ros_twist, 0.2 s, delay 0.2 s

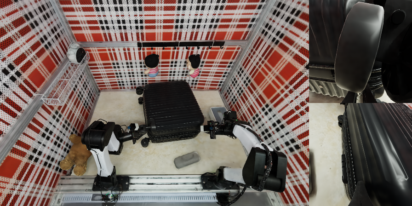R 258 -211 159, 28 82 -50, 91 -6 42, 0. L 277 122 103, 30 -95 -8, -95 -30 0, 8. Camera -121 55 878, 64 0 -77, -1 -100 -1

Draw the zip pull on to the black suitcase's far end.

right_twist: {linear: {x: 0.000, y: 0.000, z: 0.000}, angular: {x: 0.00, y: 0.00, z: 0.00}}
right_gripper: {position: 0.000}
left_twist: {linear: {x: 0.025, y: 0.006, z: -0.001}, angular: {x: -0.02, y: 0.02, z: 0.14}}
left_gripper: {position: 0.000}
